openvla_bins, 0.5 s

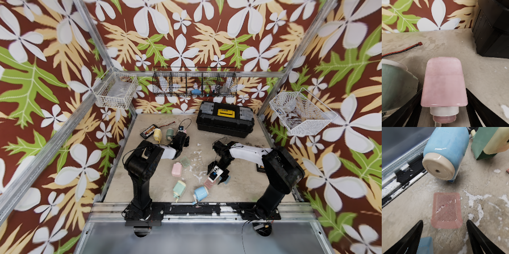R 138 310 723, -41 85 34, -73 -52 43, 77. L -66 79 902, 7 -29 95, 100 8 -5, 71. Camera 795, 0 -63 -78

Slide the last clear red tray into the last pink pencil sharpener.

124 137 132 128 128 128 210 128 128 128 128 128 128 192
